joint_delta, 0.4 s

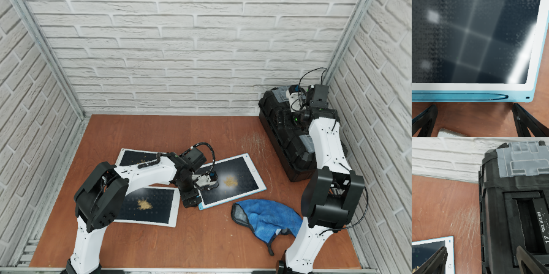R joints -11 107 102 -43 -16 -15, 507 -358 232, 68 15 -71, 18 -98 -3, 80. L joints -43 120 85 -45 5 27, 299 -3 18, 7 -18 -98, -95 -32 -1, 89. Camera -122 -52 885, 63 0 -77, 0 -100 1

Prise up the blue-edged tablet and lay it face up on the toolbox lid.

R567379286624538525501 L500502489501501508501
